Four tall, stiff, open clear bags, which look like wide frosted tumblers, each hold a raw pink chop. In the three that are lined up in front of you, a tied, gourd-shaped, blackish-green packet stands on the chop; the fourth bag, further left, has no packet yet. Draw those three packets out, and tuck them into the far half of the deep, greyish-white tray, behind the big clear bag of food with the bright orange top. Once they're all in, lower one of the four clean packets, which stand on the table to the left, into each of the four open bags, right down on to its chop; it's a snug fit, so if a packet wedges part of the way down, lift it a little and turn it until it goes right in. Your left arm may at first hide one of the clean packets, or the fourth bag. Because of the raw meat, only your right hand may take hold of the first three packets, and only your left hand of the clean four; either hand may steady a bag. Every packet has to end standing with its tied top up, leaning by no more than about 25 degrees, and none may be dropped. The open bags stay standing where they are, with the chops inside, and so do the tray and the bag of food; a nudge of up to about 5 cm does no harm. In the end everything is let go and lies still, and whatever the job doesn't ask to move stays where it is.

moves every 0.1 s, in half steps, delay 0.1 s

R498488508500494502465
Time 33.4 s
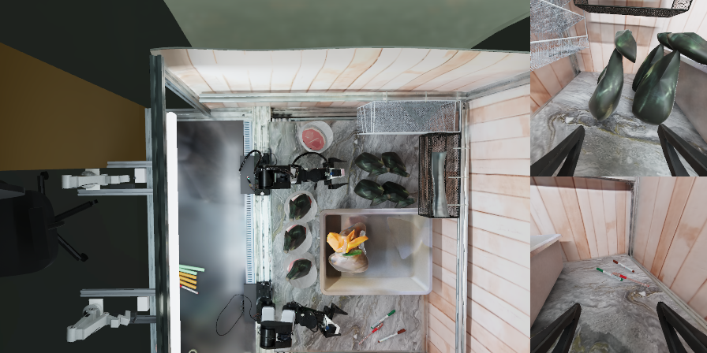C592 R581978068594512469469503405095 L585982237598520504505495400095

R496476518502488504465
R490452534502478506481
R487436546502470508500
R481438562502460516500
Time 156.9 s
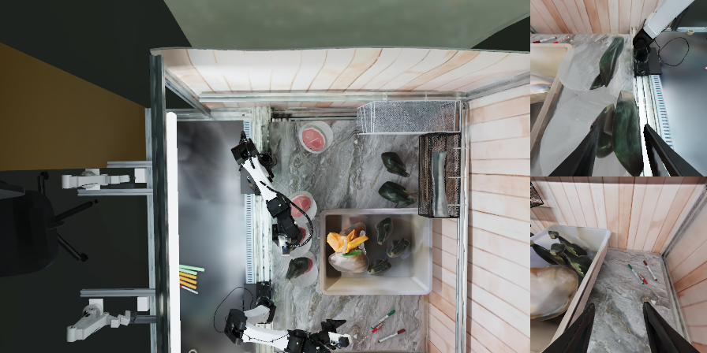C592 R578944077588544516518500402060 L514956162504564423400501496058

L501430560
L501414578502498500500
L511428582506494502500
L517452580510490506500
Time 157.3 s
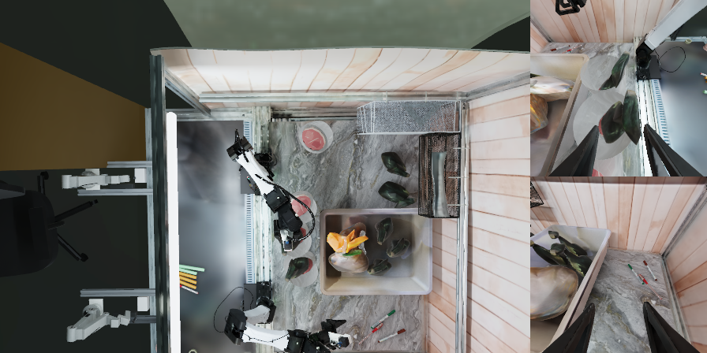C592 R578944077588544516518500402060 L517942169509560420400504492058

L535482568512482510500
L549496557510478512500
L549502543508478512500
L556502535504476508500
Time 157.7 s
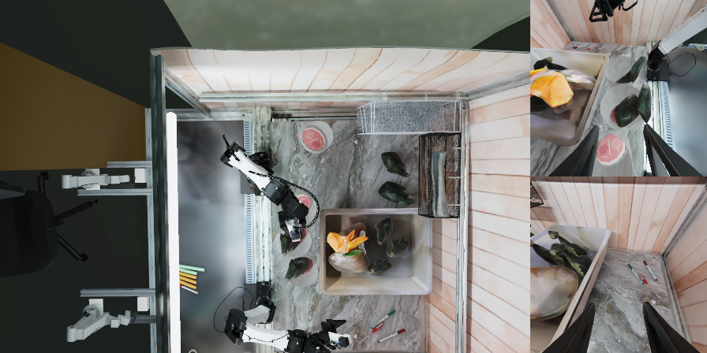C592 R578944077588544516518500402060 L525934180521559422403505478058

L566504529502474508500
L564504525502474506500
L572500521500472504500
L578496519498468502500
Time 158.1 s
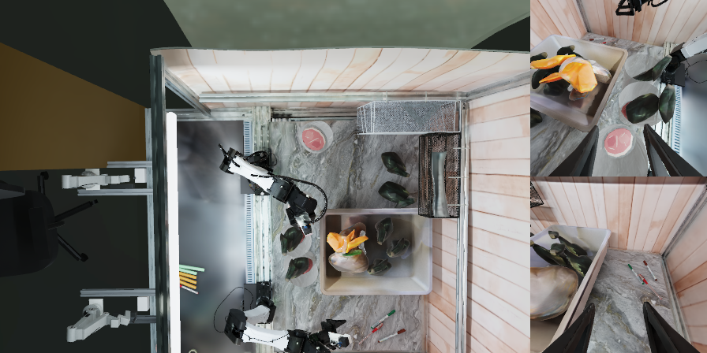C592 R578944077588544516518500402060 L536935185530561427407502464058

L576496519498468500500
L584494523498464498500
L594496525498460498500
L590498523500460498500
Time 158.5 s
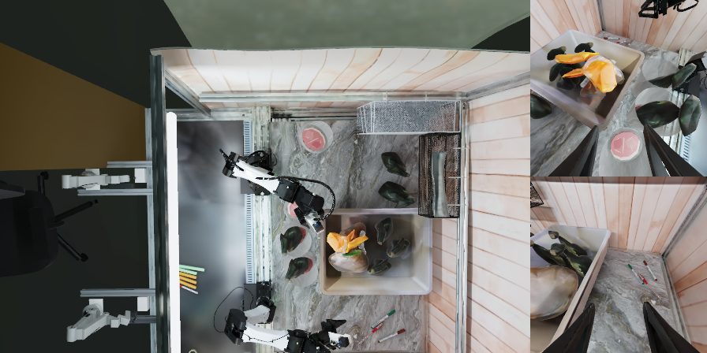C592 R578944077588544516518500402060 L546935187539561431413500451058

L594500525500458498500
L598498527500456496500
L592496527498458496500
L596498527498456494500
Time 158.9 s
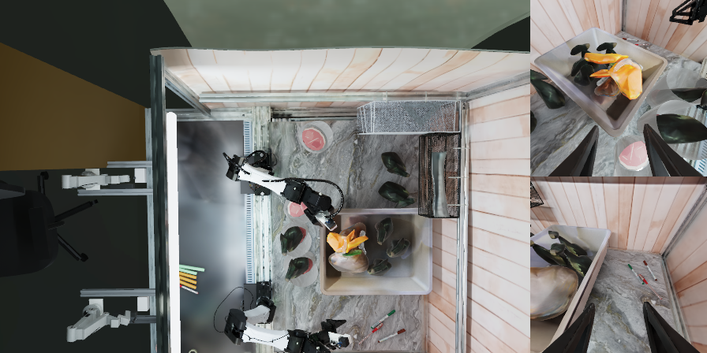C592 R578944077588544516518500402060 L558936190551560438423499436058

L600498529498454494500
L592498527500458494500
L598500529500456494500
L602500531500454494500
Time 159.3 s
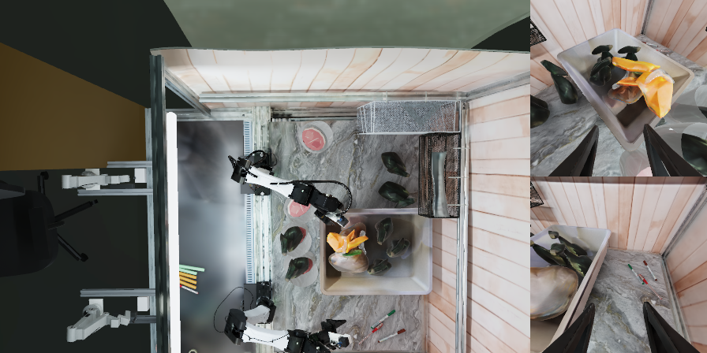C592 R578944077588544516518500402060 L570937192561560448435499424058

L592498529500456494500
L596502531500454492500
L598504533498452492500
L590500529498456492500
